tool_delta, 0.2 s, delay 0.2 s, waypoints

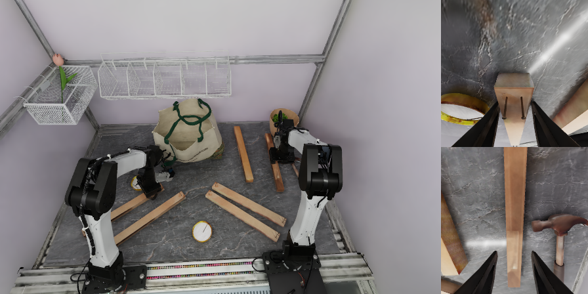R 282 794 567, 0 98 19, 100 -1 2, 54. L -295 840 423, -12 99 -10, 62 -1 -79, 48. Camera 855, 1 77 64, 100 -2 0

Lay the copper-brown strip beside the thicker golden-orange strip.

R498499514501500500501 L498500497499500499452
